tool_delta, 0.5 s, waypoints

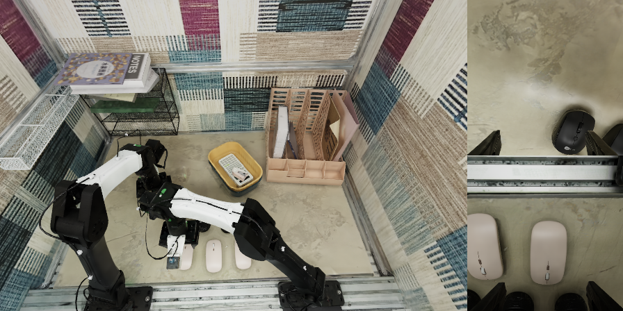R -178 770 247, -1 97 -24, -100 -2 -3, 72. L -301 783 446, 0 100 -2, 96 1 29, 77. Camera 875, -1 78 63, 100 1 0

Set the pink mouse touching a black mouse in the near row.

R499500498499499501500 L500500500500500500501
